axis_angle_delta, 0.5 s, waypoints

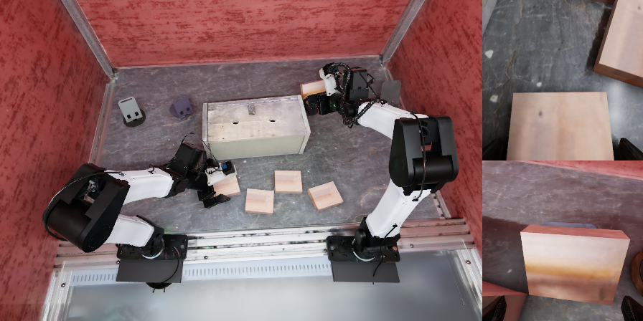R 480 -215 108, 69 31 -65, 36 -93 -6, 94. L 196 107 17, 17 -64 -75, -97 -26 0, 95. Camera -138 35 845, 46 2 -89, 1 -100 -1

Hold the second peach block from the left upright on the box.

right position: -0.8 -0.6 2.4; rotation: 0.34 -0.94 0.01 5.6; gripper: 9.5
left position: 0.1 0.0 0.0; rotation: -0.26 0.64 0.72 0.8; gripper: 9.5
